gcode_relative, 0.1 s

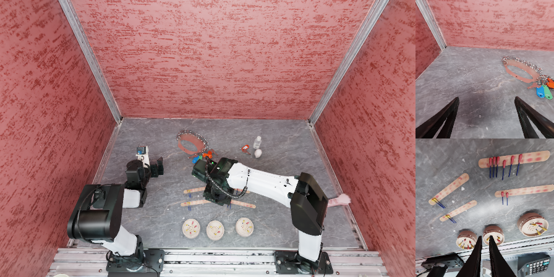R 198 10 100, 4 2 -100, -32 -95 -4, 12. L 388 308 98, 93 -2 -37, 0 -100 7, 92. Camera -124 56 882, 63 -1 -77, 1 -100 1

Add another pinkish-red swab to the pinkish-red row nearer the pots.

T1 G91 G1 X-8.1 Y7.3 Z0.2 A-0.5 B-1.0 C-0.2 S13.3
T2 G91 G1 X0.0 Y0.0 Z0.0 A0.0 B0.0 C0.0 S92.2
